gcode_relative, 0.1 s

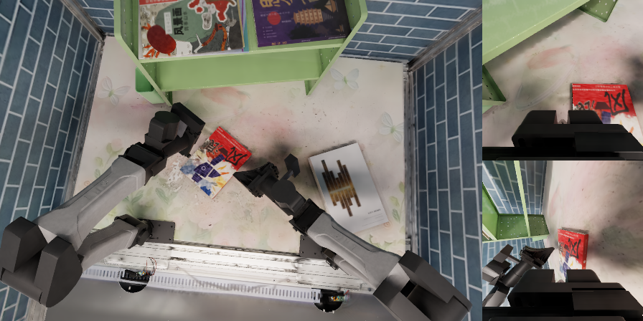R 198 19 79, 56 70 -44, -28 -34 -90, 0. L 304 172 37, 54 -36 -76, -56 -83 -1, 0. Camera 144 1 756, 15 1 -99, 9 -100 0

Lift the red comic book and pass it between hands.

T1 G91 G1 X0.5 Y0.4 Z-4.4 A-0.2 B0.3 C0.0 S0.0
T2 G91 G1 X0.6 Y0.0 Z0.7 A0.2 B-0.2 C0.1 S0.0
